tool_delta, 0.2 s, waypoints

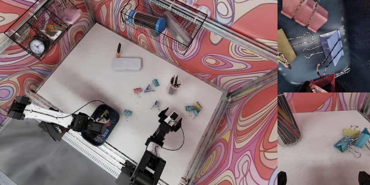R 214 965 164, 60 34 72, 77 -1 -64, 94. L -253 969 62, 8 99 -13, 67 -15 -73, 30. Camera 1037, 0 95 30, 100 0 0

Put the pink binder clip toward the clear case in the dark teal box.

R500500500 L498495514501500499470
